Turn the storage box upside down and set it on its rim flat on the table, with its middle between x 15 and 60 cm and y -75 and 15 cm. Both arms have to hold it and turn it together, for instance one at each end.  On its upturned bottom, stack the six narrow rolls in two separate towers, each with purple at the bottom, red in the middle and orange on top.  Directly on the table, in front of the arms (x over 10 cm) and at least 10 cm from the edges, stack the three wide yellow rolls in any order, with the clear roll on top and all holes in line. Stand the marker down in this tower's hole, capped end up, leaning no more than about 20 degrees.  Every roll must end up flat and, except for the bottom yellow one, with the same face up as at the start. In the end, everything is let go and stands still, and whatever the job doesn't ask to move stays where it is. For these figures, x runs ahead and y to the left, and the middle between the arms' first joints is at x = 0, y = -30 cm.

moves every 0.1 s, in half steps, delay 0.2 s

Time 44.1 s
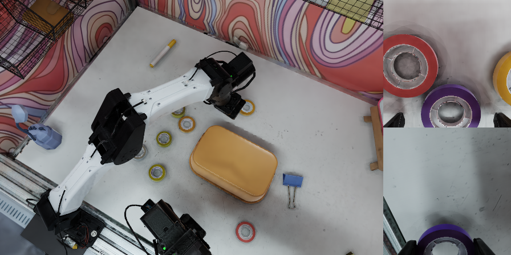C568 R490673245490599512568498573052 L522682341517596523581500441081

R601420569496492500490 L501524503
R594420565497490501490 L501520503
R591426563495488502490 L503516504
R591438563493490501490 L503516504
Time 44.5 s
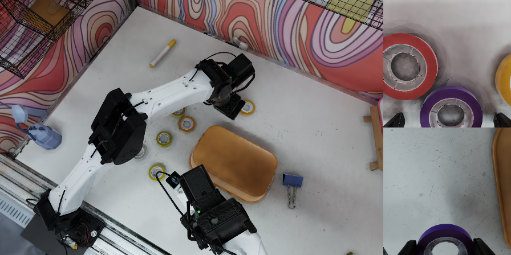C568 R506661259489598514570498571052 L522683341517596523581500441081

R592444566491492500490 L503516504
R590442569495492502490 L503516504
R586440572496494503490 L501518503
R569460565501492503490 L497518501
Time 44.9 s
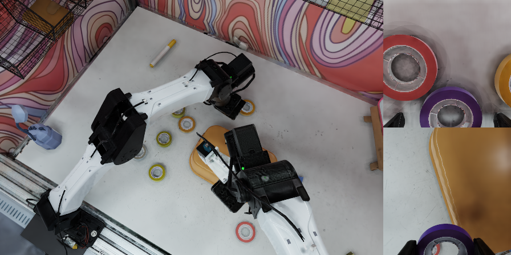C568 R522651275489598516571497570052 L522683341518595524581499441081

R553482558503492504490 L496518500
R525528516494492503490 L496516498
R509556491487492502490 L496516498
R495546484489494503490 L496516498
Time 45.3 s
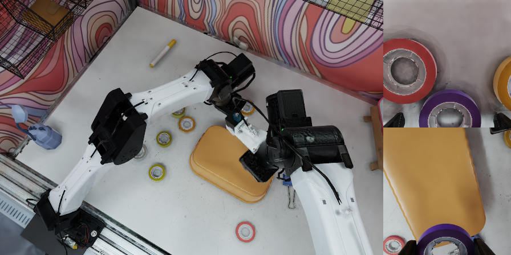C568 R536646288490598519572494569052 L522683342519595524581499441081

R491526491494496503490 L496516498
R492504502 L496516498
R492498502 L496516498
R491500500 L496514498
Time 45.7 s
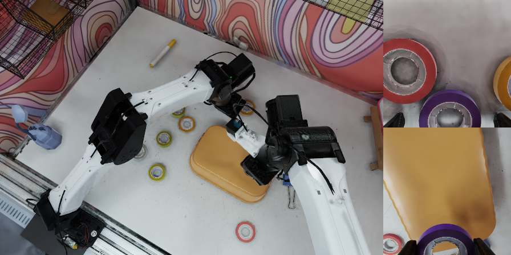C568 R537653286490599513570498571052 L522683342519595524581499441081

R492500498 L496514498
R492500498 L496514498
R494500499 L496514498
R496500498 L496514498
